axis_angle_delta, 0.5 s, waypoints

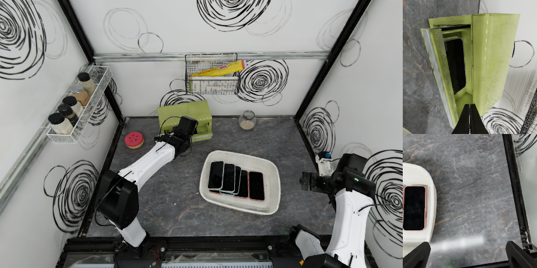R 194 -387 194, 48 -8 -87, -15 -99 0, 93. L 441 146 213, 78 10 -61, 60 10 79, 0. Camera -126 64 887, 64 -1 -77, -2 -100 0

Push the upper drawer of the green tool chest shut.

right position: 0.0 0.0 0.0; gripper: 9.4
left position: -1.2 -0.8 -2.9; rotation: 0.17 -0.87 -0.47 15.2
